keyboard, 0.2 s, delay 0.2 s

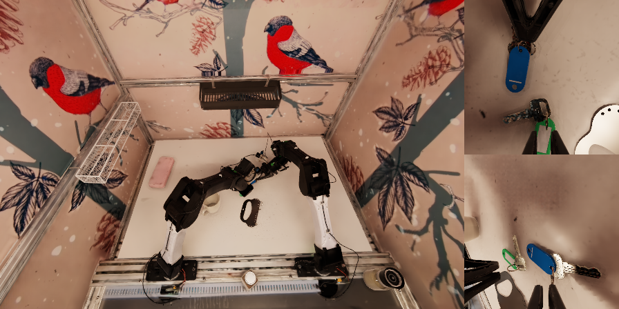R 132 866 544, -67 70 -26, 59 71 38, 8. L 61 859 475, 31 91 26, 61 2 -79, 11. Camera 899, -1 77 63, 100 2 0

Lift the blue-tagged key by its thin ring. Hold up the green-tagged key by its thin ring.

R> x1 L> r1
